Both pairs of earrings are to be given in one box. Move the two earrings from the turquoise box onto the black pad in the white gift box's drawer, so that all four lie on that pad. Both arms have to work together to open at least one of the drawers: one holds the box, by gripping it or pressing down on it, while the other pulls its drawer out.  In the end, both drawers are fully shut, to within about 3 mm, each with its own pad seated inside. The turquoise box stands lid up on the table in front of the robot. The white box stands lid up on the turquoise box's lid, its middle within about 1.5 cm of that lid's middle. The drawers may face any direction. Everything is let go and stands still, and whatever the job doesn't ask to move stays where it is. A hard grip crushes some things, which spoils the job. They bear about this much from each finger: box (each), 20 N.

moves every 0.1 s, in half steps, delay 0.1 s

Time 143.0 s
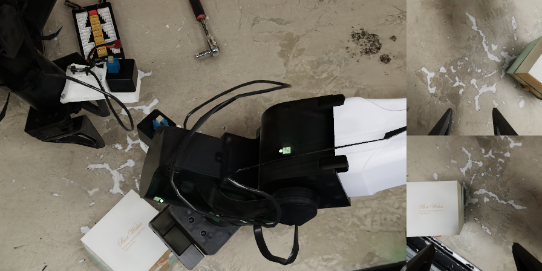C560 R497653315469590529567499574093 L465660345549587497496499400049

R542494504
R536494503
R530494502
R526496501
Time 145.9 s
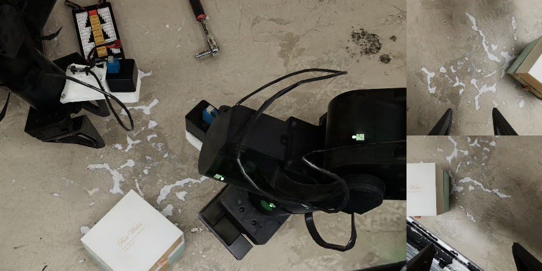C560 R508652317469591528566499575094 L465660345549587497496499400049

hold
hold
hold
hold
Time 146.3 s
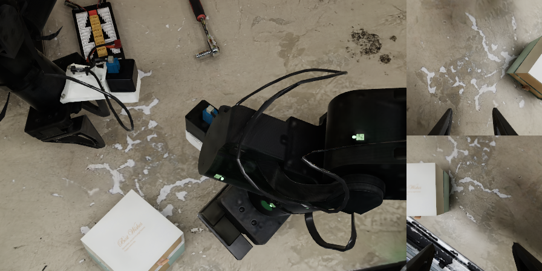C560 R508652317469591528566499575094 L465660345549587497496499400049

done
